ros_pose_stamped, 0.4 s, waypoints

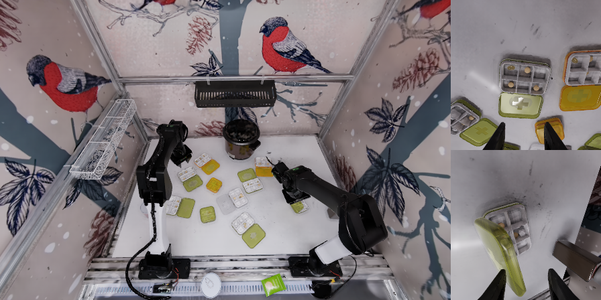R 260 -287 94, 13 -49 -86, 15 -85 51, 42. L 446 269 121, 4 -1 -100, 65 -76 3, 36. Camera -118 50 887, 65 0 -76, -1 -100 -1
right_pose: {position: {x: 0.2597, y: -0.2870, z: 0.0942}, orientation: {x: 0.961, y: 0.089, z: 0.045, w: 0.259}}
right_gripper: {position: 0.0419}
left_pose: {position: {x: 0.4457, y: 0.2691, z: 0.1206}, orientation: {x: 0.938, y: 0.345, z: 0.016, w: 0.012}}
left_gripper: {position: 0.0364}

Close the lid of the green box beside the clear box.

right_pose: {position: {x: 0.2664, y: -0.3039, z: 0.0872}, orientation: {x: 0.963, y: 0.054, z: 0.026, w: 0.261}}
left_pose: {position: {x: 0.4457, y: 0.2691, z: 0.1204}, orientation: {x: 0.938, y: 0.345, z: 0.016, w: 0.012}}
left_gripper: {position: 0.0356}
